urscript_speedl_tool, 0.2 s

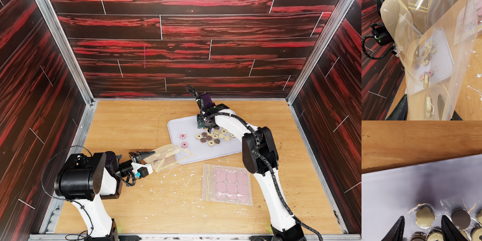R 125 855 667, -2 87 49, 100 -1 5, 46. L -114 792 436, 87 10 48, 25 76 -60, 36. Camera 899, 0 78 63, 100 0 0

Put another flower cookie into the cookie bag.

speedl(in_tool([-0.027, -0.008, 0.051, 0.00, 0.00, 0.00]), a=5) # right
rq_move(120) # right
speedl(in_tool([0.000, 0.000, 0.000, 0.00, 0.00, 0.00]), a=5) # left
rq_move(163) # left
